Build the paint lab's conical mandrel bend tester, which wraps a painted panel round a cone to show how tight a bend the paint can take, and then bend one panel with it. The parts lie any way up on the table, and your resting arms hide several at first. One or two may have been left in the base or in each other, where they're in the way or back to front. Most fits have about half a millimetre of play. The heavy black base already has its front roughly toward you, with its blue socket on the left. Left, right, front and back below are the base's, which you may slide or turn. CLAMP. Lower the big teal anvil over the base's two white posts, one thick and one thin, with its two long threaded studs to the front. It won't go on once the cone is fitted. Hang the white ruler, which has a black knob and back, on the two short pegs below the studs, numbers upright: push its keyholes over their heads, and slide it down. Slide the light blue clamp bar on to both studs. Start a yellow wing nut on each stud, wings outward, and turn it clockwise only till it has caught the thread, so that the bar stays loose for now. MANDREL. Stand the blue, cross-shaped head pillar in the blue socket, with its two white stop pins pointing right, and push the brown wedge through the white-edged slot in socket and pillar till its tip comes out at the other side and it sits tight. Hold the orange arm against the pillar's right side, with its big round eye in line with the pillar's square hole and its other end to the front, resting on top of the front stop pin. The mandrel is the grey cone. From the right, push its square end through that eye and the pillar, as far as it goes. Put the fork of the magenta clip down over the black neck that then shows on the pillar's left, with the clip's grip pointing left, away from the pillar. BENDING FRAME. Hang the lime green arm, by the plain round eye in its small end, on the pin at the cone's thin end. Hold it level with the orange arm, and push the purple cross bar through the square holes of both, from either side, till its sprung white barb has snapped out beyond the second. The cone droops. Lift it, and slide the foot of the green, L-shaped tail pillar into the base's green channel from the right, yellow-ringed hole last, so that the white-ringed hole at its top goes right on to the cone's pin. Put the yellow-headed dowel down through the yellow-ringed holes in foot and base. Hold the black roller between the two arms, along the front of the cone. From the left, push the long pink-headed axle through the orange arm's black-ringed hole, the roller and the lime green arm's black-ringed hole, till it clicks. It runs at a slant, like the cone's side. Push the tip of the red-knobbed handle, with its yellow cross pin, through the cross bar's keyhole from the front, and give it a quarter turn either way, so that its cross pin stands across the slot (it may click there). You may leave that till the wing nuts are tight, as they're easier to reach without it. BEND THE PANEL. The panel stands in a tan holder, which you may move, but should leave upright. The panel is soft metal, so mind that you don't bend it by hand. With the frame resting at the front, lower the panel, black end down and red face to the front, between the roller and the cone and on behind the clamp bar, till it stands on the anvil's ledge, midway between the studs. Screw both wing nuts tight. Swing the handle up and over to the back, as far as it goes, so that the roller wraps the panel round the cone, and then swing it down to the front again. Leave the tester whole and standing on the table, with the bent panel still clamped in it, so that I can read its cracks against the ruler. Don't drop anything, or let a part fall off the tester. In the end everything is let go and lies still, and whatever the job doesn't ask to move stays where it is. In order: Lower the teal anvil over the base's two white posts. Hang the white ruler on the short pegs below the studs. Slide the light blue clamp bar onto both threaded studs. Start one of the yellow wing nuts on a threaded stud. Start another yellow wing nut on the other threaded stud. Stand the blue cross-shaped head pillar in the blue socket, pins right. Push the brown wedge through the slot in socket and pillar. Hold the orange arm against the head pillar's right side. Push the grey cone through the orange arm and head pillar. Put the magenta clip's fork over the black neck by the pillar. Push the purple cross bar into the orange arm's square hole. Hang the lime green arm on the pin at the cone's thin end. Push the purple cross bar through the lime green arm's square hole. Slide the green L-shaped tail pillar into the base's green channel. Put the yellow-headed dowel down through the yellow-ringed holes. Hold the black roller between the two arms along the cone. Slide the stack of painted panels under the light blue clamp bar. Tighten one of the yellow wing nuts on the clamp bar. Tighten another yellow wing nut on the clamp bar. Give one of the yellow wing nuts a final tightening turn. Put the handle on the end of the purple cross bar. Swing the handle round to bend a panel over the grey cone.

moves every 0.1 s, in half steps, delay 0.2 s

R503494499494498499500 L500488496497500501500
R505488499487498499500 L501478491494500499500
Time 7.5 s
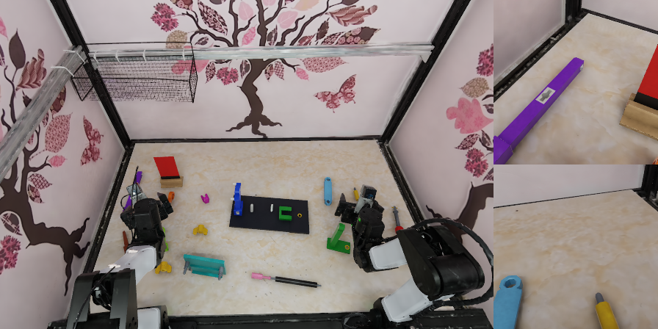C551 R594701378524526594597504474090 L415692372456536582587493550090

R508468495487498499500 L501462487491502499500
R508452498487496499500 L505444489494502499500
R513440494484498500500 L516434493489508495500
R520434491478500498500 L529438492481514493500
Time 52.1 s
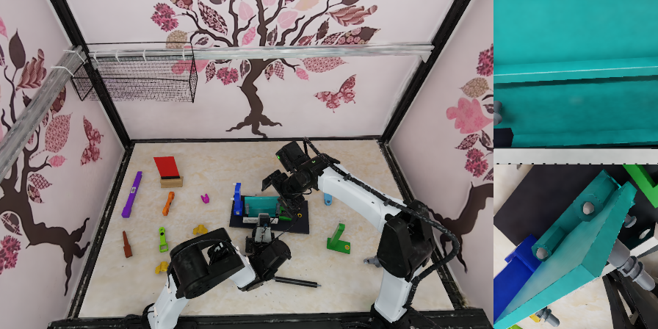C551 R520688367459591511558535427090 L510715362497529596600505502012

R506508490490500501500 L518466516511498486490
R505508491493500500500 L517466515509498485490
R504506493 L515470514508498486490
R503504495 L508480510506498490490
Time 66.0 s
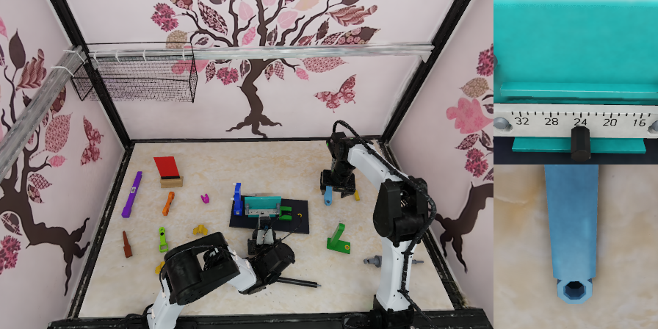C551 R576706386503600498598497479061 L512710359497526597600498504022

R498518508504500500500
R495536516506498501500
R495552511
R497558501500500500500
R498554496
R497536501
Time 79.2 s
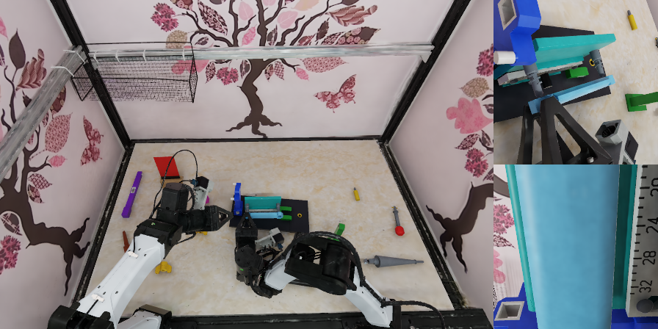C551 R499702362499504600495600496024 L484679352572555544569434471022

R499506513
R498506508
R497506505
R498506503
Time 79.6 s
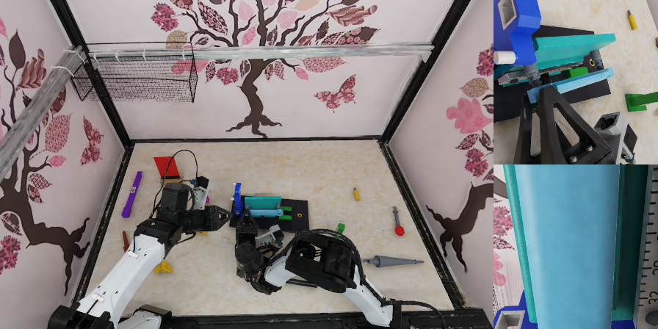C551 R499702364500504600495600496024 L484679352572555544569434471022

R498506503
R499506502
R499506502
R499506502
R499506502
R499506502
R500506500
R500506500
R500506500
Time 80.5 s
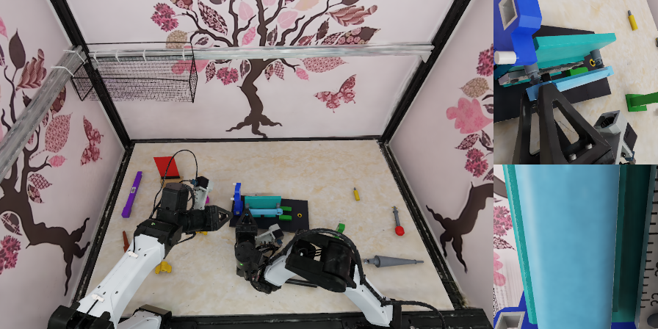C551 R499702365500504600495600496024 L484679352571555544569434471022

R501506498
R501504498
R501504498
R501504498
R501504498
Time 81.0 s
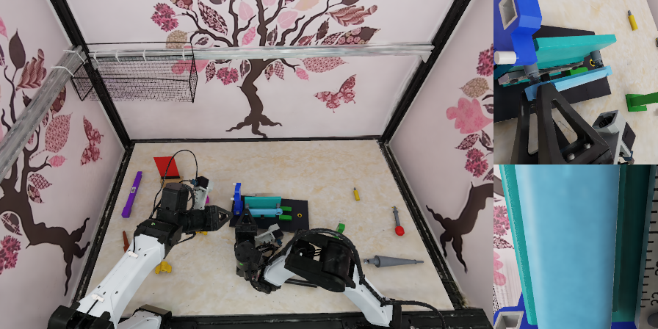C551 R498702365499504600495600496024 L484679352571555544569434471022

R501504498
R501504498
R501504498
R501504498
R501504498
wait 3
R501502503
R501500510
R501502510
R501502510499502497490
R499502509
R498500508
R500498507
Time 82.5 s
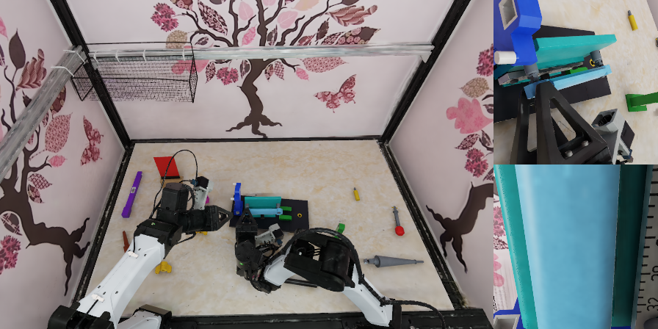C551 R499703365500504600496600496024 L484679352571555544569434471022

R500498507
R501500505
hold
hold
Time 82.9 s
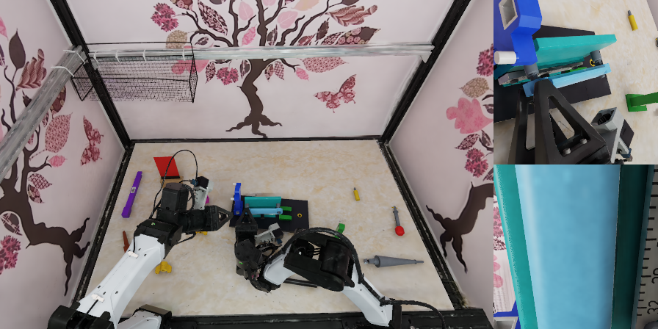C551 R499703366500504600496600496024 L484679352571555544569434471022

R499500506
R498498511
R498500515500498500490
R498500515
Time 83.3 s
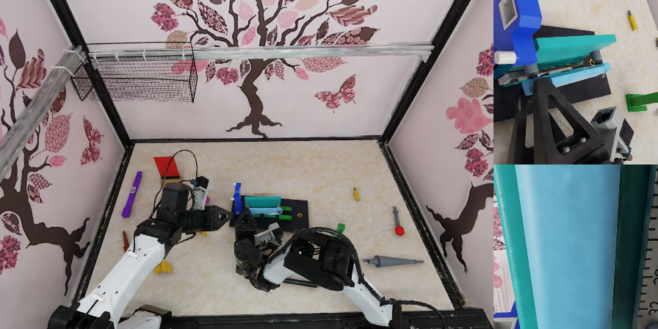C551 R498702367500504600496600496024 L484679352571555544569434471022

R498500515
R499498513
R499498509
R500498507
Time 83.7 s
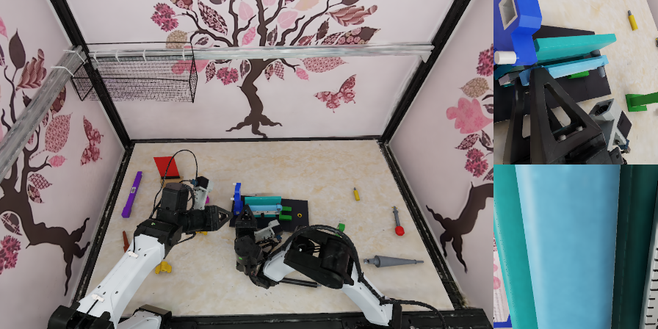C551 R499703369500504600497600496024 L484679352571555544569434471022

hold
hold
hold
R500498500499502502514
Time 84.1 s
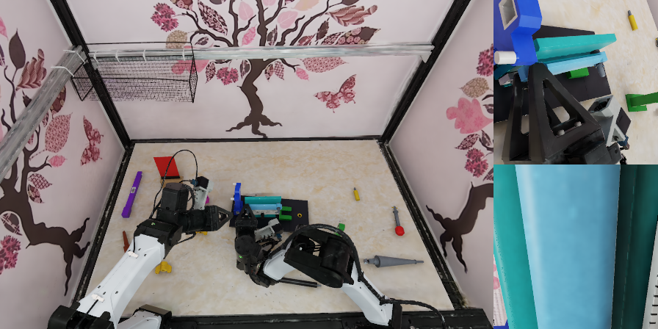C551 R499703370500505600497600495024 L484679352571555544569434471022

R500498500499502502511
R500498500499502502510
hold
hold
hold
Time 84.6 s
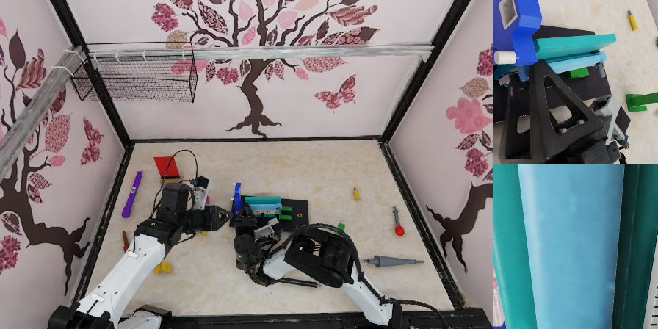C551 R498703370500505600498600495034 L484679352571555544569434471022

hold
hold
R498496499
R500496500
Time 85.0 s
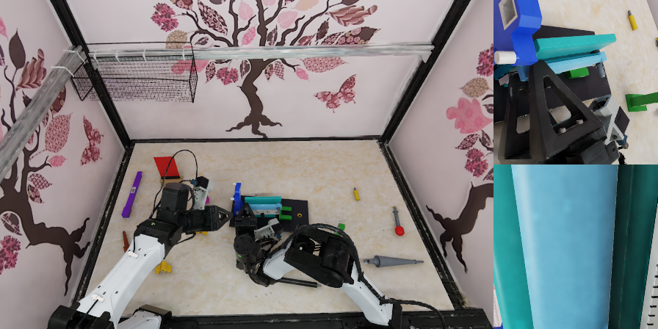C551 R498703370500505600497600495034 L484679352571555544569434471022

hold
R499496497
R500496500
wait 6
R505490480502502501500 L488510509509504512500
R511482462503502502500 L478518517517508527500
R511488451 L468524518517508534500
R506498440501498498500 L466522514515508533500
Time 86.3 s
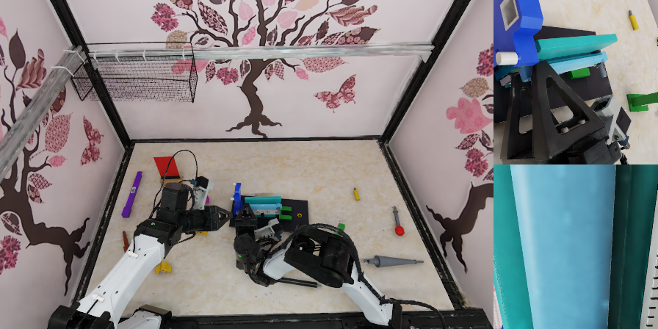C551 R499703370501505600496600495034 L483680353570556544570435470022

R499504448 L459514513519510535539
R499506455 L454512514520514540539
R501500472 L449516511520518545521
R507500485 L445522506519522549500
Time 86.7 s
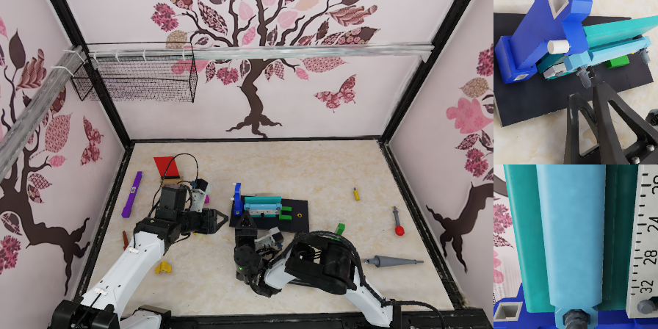C551 R498702361499505600496600495034 L478686354562564545578449465050

R509500494 L442524500516524550500
R508500495 L442524495514528551500
R508500495 L443520493512530549500
R508500495 L442518491509532550500
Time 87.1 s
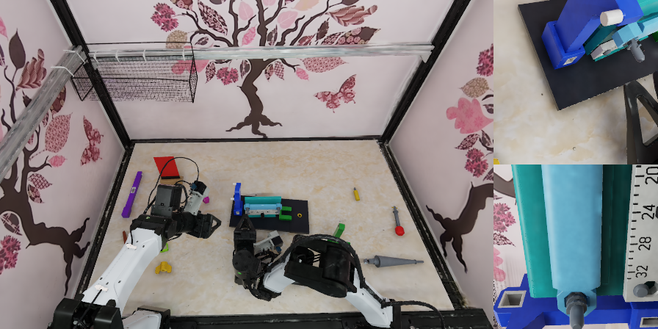C551 R498702359500504600496600496034 L470690354551573545584469455061

R505500496 L444518484506534548500
R502498497 L441518481503536549500
L442516476500538547500
L443516475498540546500
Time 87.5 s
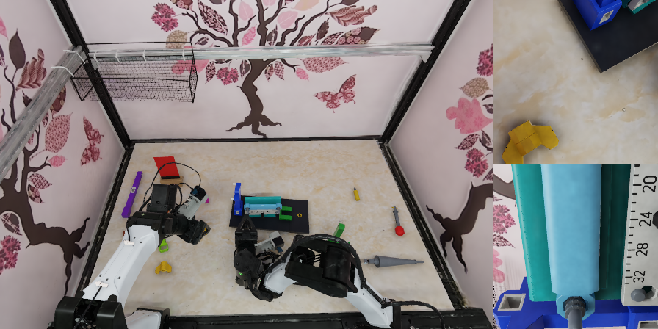C551 R499702359500504600496600496034 L462694352539582541582490443061

L444512473495540544500
L444512468493542542500
L446510465489544540500
L447508461488544539500
